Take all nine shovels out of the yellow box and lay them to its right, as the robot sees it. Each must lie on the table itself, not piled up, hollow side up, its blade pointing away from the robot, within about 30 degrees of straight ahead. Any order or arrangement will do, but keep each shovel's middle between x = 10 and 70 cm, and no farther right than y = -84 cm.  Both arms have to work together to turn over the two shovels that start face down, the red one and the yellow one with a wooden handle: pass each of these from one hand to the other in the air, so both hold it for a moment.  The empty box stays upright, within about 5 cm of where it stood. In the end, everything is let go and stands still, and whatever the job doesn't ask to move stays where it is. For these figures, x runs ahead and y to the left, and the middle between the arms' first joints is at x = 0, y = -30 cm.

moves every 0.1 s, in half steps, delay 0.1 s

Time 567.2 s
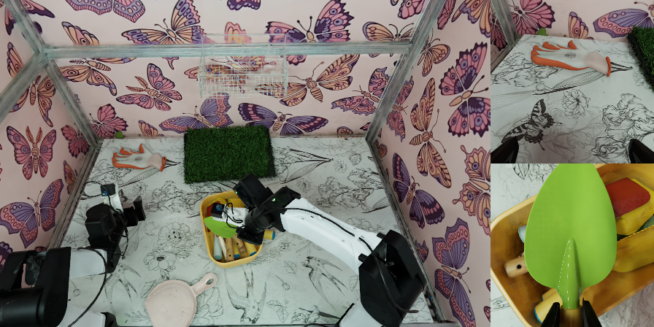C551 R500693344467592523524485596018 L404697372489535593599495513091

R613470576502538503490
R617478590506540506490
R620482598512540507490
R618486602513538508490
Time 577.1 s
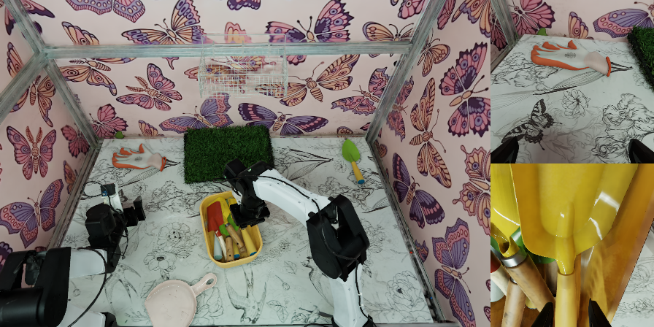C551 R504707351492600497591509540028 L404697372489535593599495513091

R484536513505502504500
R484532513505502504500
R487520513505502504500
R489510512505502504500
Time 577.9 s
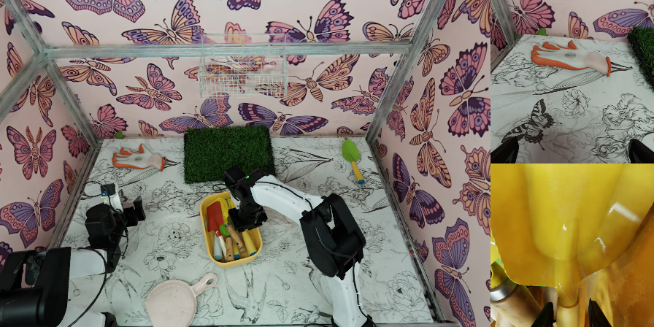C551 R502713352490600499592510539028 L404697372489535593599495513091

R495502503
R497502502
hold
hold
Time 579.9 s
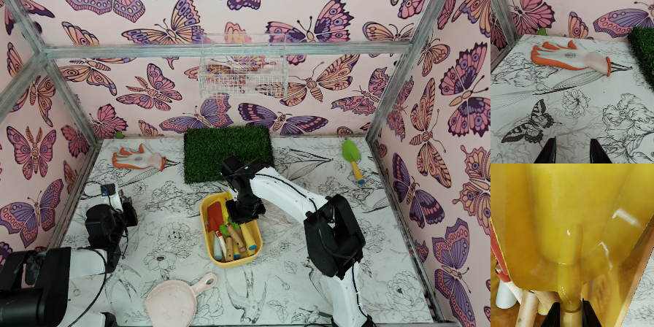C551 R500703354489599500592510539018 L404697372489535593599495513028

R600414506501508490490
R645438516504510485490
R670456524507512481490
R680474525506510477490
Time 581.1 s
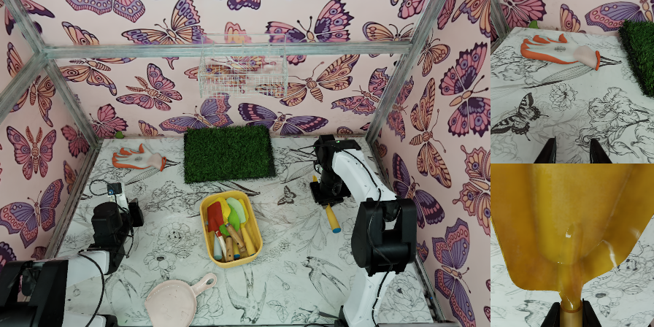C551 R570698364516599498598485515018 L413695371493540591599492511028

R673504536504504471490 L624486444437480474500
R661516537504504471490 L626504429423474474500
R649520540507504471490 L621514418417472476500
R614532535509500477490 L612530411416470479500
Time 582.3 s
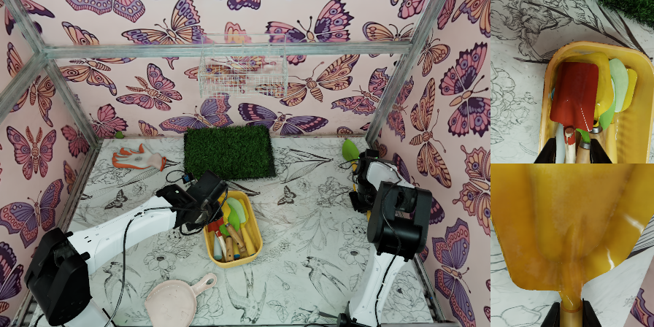C551 R607719369532595497594468509018 L472691355507589544590476536028

R518502509504500495490 L502508484489494502500
R517496508504500495490 L498506489492496503500
R515494504 L496504491493498504500
R516494502 L496504491493498504500
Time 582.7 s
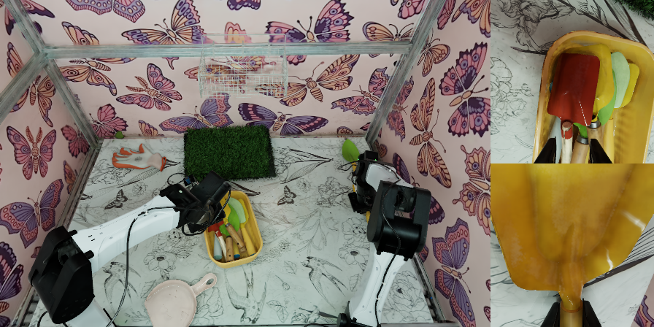C551 R608721370533594498594467509018 L474692354507591542589475539028

R514494500 L496504491493500504500
R514494500 L497504492
R510496501 L497504492
R506496501 L499502496
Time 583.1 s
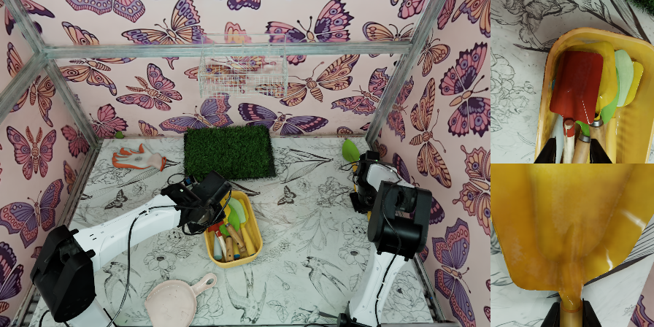C551 R609721370534594498594466509018 L473692353506592540589477540028

R501496502
hold
hold
hold
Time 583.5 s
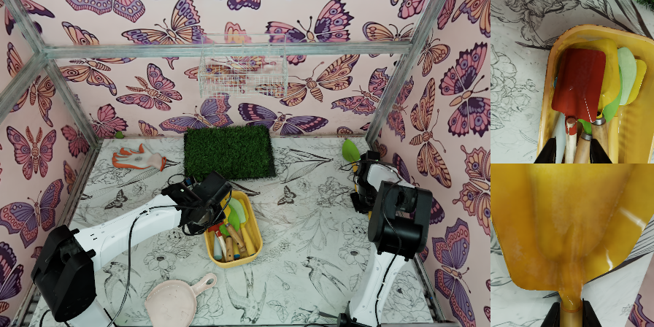C551 R610720370535594498594466509018 L473692352505592539589478540028

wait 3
R499498503500500500527 L507514496499498503500
R499498503500500500527 L513530491494498506500
R499480503500500500522 L519550485492498513500
R499464503 L519562485489496517500
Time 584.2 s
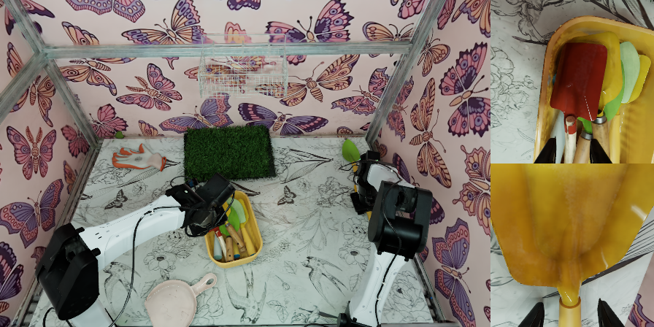C551 R610720370535594498593465509043 L475695351504593537590481540028

R497430502 L513556487493494514500
R493404497 L506548491496494512500
R482392491 L499538498500494507500
R470394484 L498538504503496505500
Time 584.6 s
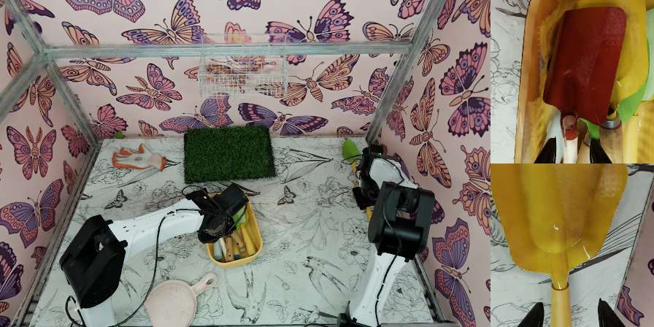C551 R610712372535594499593465508044 L479704348498595531590489541028

R461420478500502507500 L494538506504496502500
R455442475500504514500 L492540503
R443452475508508533500 L490532499
R431448476515510548500 L490522499
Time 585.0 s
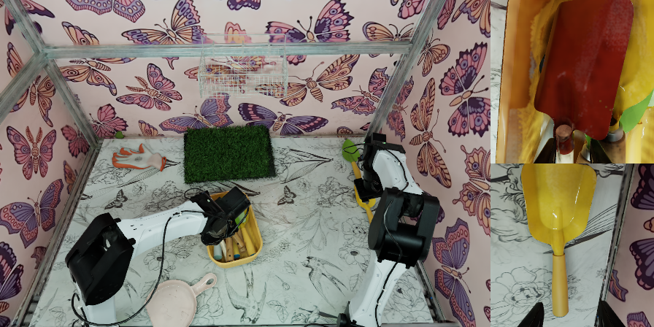C551 R607701370533594500594467508044 L480708349498595531590488542028

R404438475524512566500 L490518499
R384434474529514577500 L490518499
R365438467529516584500 L490516499
R352446461525516589500 L492508498
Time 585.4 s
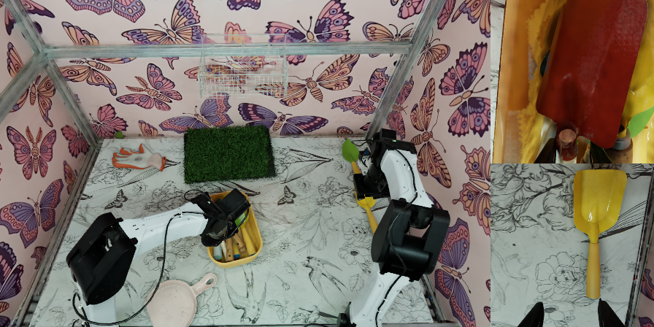C551 R595693368508599511600492501044 L480710349498595532590488542028

R346450463525516592500 L493500500
R346446468526516593500 L494496499
R344438471529516594500 L496496498
R347430479533516593500 L496498498
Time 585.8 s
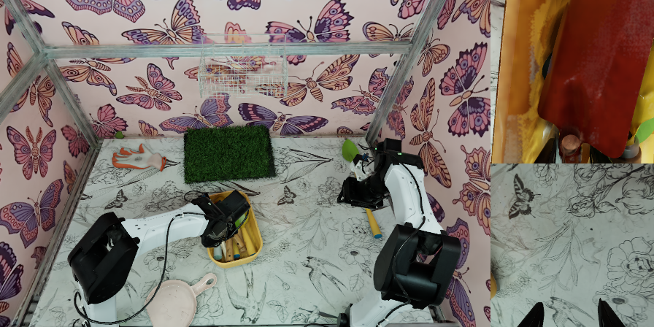C551 R574687360471593523595531494044 L479711349497595532590489543028

R353428485535516592500 L496498498
R356424490535514589500 L496498498
R371426494533510582500 L499496498
R386424499533508574500 L499496498
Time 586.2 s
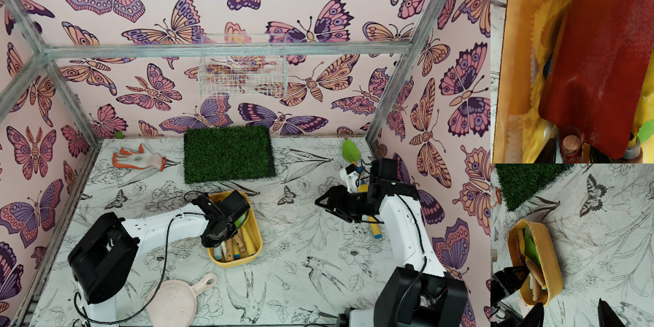C551 R554681354442571539575566491044 L479711349496595532590489543028

R407430504528506563500 L500496500
R422434506525504556500 L500496500
R443440509522502543500 L500496500
R457450507518500534500 L500496500
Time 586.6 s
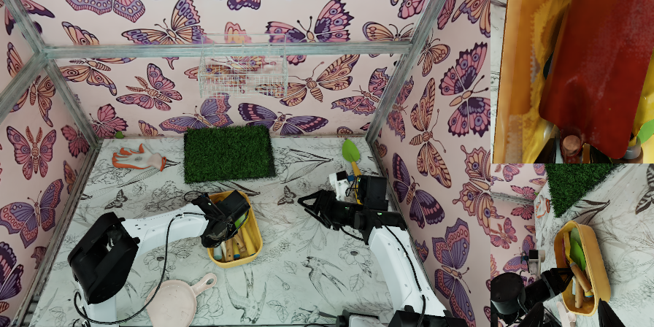C551 R540676352428549549554584495044 L479711349496595532590489543028

R471458507514498524500 L500496500
R479466504511496517500 L500496500
R486474500509494511500 L501496502
R486480497507494507500 L501496502
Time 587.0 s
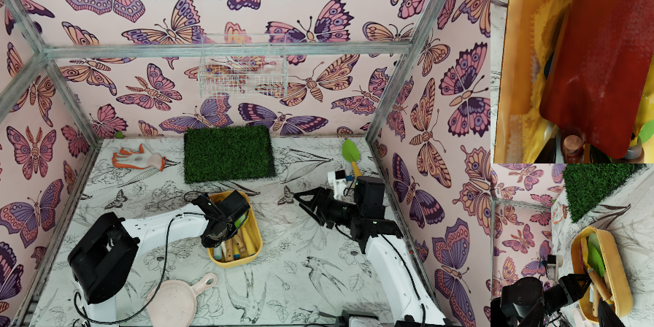C551 R538673354426540553546589497044 L479711349496595532590489543028

R487484494507492507500 L501496502
R486484493509492506500 L501496502
R488488493508494504500 L501496502
R491492494504496502500
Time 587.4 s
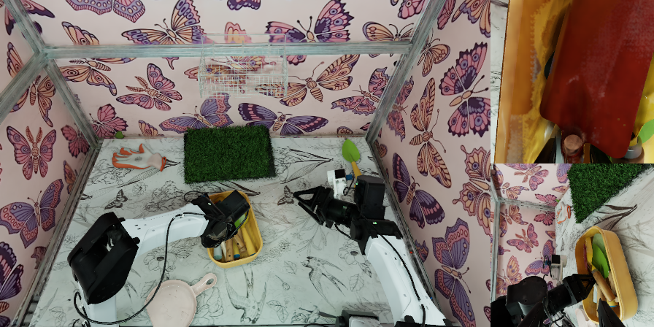C551 R537671354424538553544590499044 L479711349496595532590489543028

R496496498
hold
hold
hold
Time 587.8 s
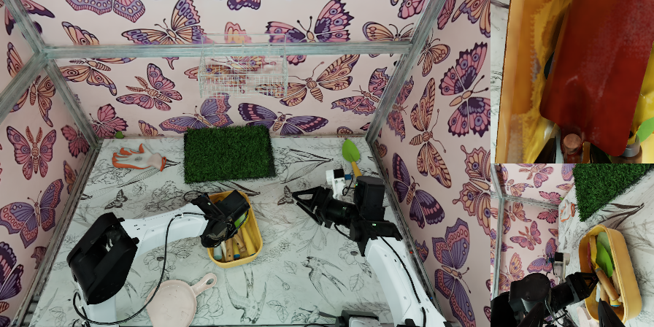C551 R536670353423536552543590501044 L479711349496595532590489543028

L502500499500500500472
L502500499500500500472
L503500501500500500485
L501500502500500500485
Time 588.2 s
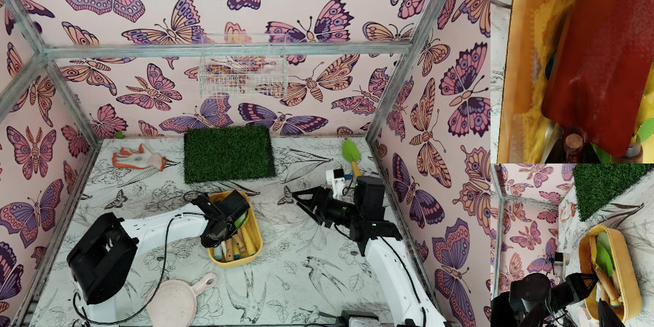C551 R536670353423536552543590501044 L479711349496595532590489543016

L501500502500500500485
hold
L501494502507500503490
L501488502513500506490
L501480502521500510490
L499474503527500511490
L494470506528498513490
L491470511530496513490
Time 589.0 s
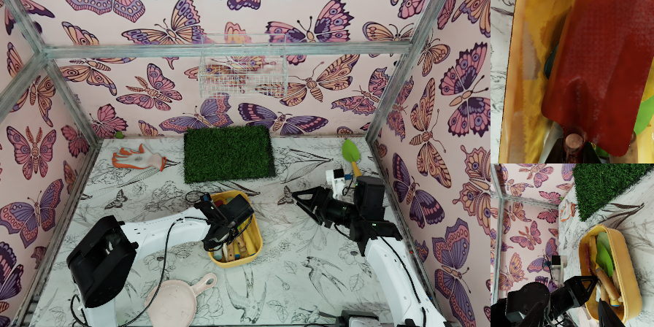C551 R536670353423536552543590501044 L480708348493592539591490540016

L484460527529496512490
L479448538529496512490
L477434544527496511490
L478422546525498509490
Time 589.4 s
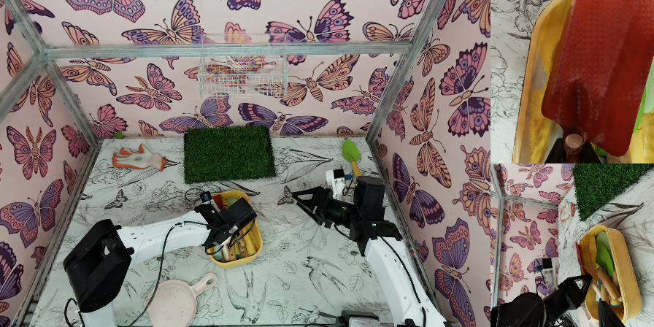C551 R536670353423536552543590501044 L478704350488586549591491539016

L485398539519498507490
L487380528515498504490
L499380520509500503490
L502392513506500506490
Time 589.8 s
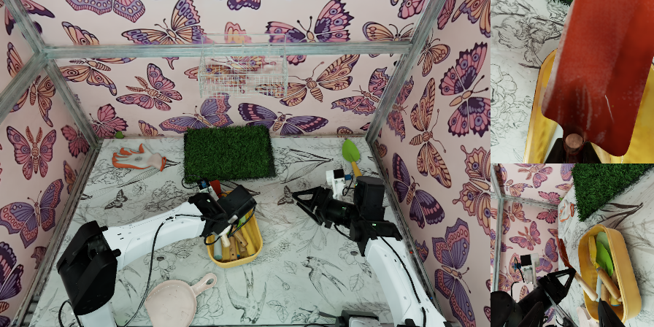C551 R536670353423537552543590501044 L478689355487582556591488539016

L507430510500502507490
L514460510497502507490
L517492511493510497490
L522510512490518485490
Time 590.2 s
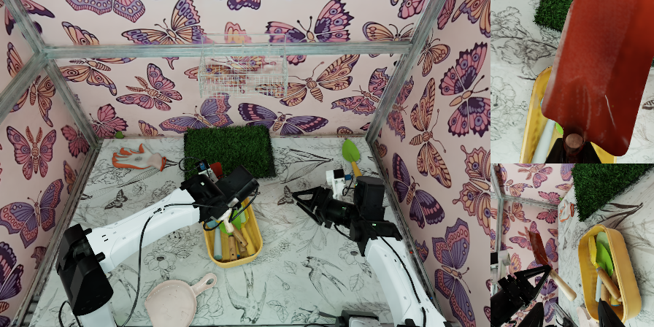C551 R536670353423537552543590501044 L481674357490580559591483539016

L539512515487528466490
L552502521487536448490
L574486528489542433490
L594478529491546425490
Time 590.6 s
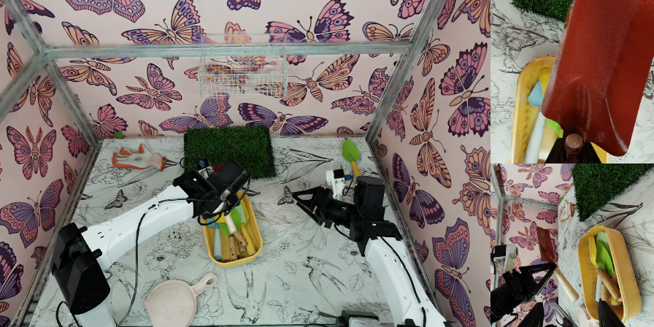C551 R536670353423537552543590501044 L483677359507585552591474532016

L610480532490550420490
L616482531492552419490
L619482531492554416490
L622488532491554417490
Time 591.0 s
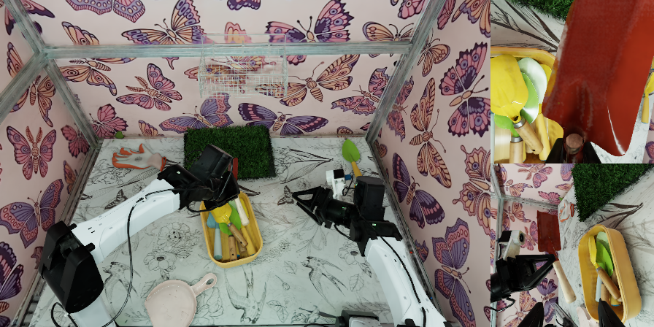C551 R536670353423537552543590501044 L493676365545579542581444519016

L619496531491552422490
L613492526492552423490
L601482522495546427490
L590470520497542430490
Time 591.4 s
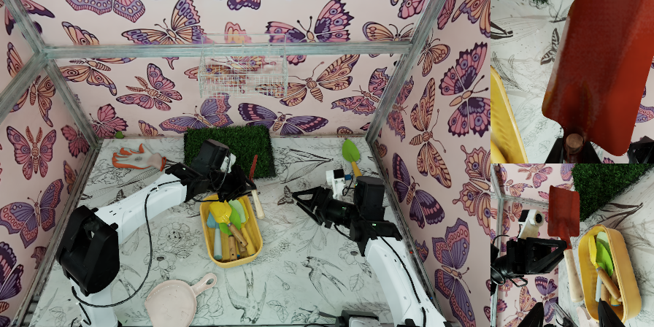C551 R536670353423537552543590501044 L507680370575562524561421511016

L574462518500534438490
L564458517502530446490
L550454515506524455490
L540454514509520463490
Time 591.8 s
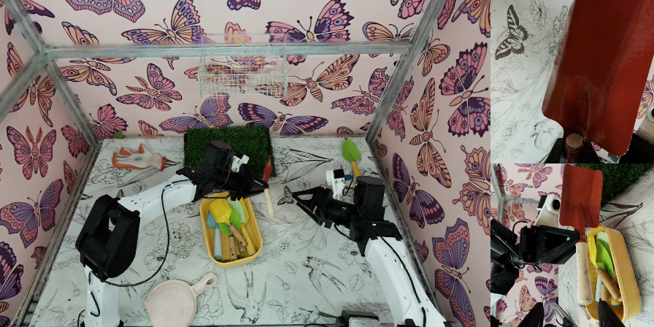C551 R536670353423537552543590501044 L516681373590543510542410510016

L527462511510516472490
L518470509510512479490
L513478508508510483490
L511484509507508486490
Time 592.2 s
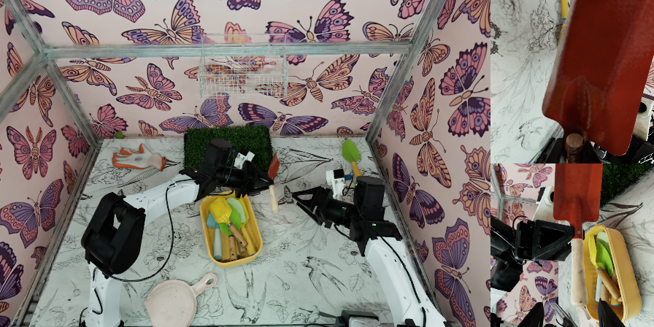C551 R536670353423537552543590501044 L519678373594534506534406508016

L510488508507506488490
L508490509508506490490
L507492507506506491490
L506490506506504494490
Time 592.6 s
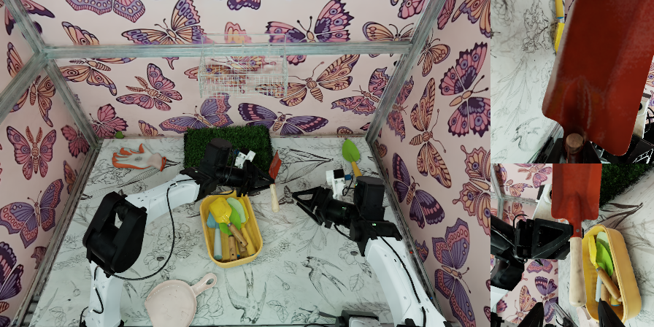C551 R536670353423537552543590501044 L520678374595532505531405507016

L505490504504502495490
L503492501
hold
hold
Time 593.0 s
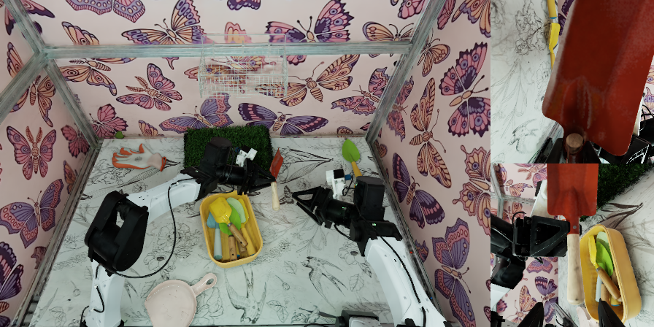C551 R536670353423537552543590501044 L521676375596529504528404504016

hold
hold
R488506511503498501500
R476514521504496502500
R459522537507496503500
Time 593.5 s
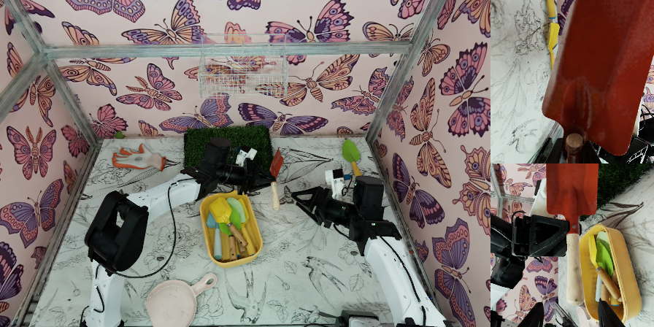C551 R534671354422537551543590502044 L521676375596528504528404504016

R454528547507496503500
R456528546505500504500
R459524544504504502500
R470514534506508501500
